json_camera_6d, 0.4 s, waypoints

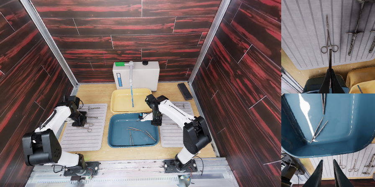R 104 208 833, 2 66 75, 15 -74 65, 24. L -387 210 850, 7 57 82, 6 -82 56, 4. Camera 894, 0 -63 -77
{"right": {"position": [0.104, 0.208, 0.833], "rotation": [-0.989, -0.098, 0.114, 0.149, -0.743, 0.652], "gripper": 0.024}, "left": {"position": [-0.387, 0.210, 0.850], "rotation": [-0.995, -0.008, 0.096, 0.060, -0.825, 0.562], "gripper": 0.004}}

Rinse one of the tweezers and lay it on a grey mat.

{"right": {"position": [0.029, 0.208, 0.841], "rotation": [-0.983, -0.133, 0.127, 0.183, -0.753, 0.631], "gripper": 0.024}, "left": {"position": [-0.426, 0.275, 0.852], "rotation": [-1.000, 0.014, 0.007, -0.007, -0.773, 0.634], "gripper": 0.000}}
